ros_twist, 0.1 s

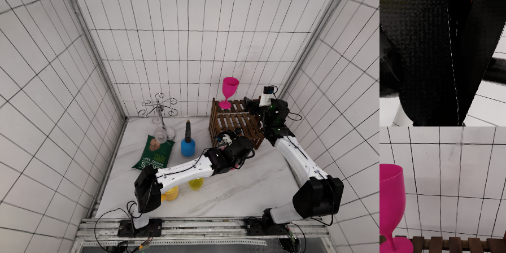R 496 -259 400, 99 10 -5, 10 -100 0, 92. L 276 -190 302, 64 -64 -42, 31 -29 91, 18. Camera -117 84 894, 65 -2 -76, -1 -100 2

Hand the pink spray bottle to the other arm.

right_twist: {linear: {x: 0.000, y: 0.000, z: 0.000}, angular: {x: 0.00, y: 0.00, z: 0.00}}
right_gripper: {position: 0.093}
left_twist: {linear: {x: 0.009, y: 0.002, z: -0.060}, angular: {x: -0.03, y: 0.02, z: 0.04}}
left_gripper: {position: 0.000}
